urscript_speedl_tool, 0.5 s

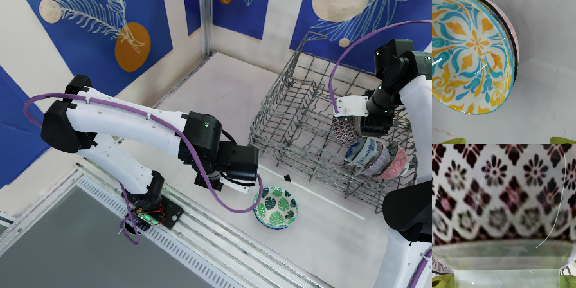R 415 496 422, 26 92 28, 15 -33 93, 48. L 2 562 301, 13 92 36, -34 38 -86, 38. Camera 707, -1 82 58, 100 1 0

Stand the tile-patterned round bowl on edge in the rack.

speedl(in_tool([0.005, -0.017, 0.052, 0.14, 0.00, 0.12]), a=5) # right
rq_move(249) # right
speedl(in_tool([0.024, 0.001, 0.080, -0.04, -0.10, -0.32]), a=5) # left
rq_move(150) # left
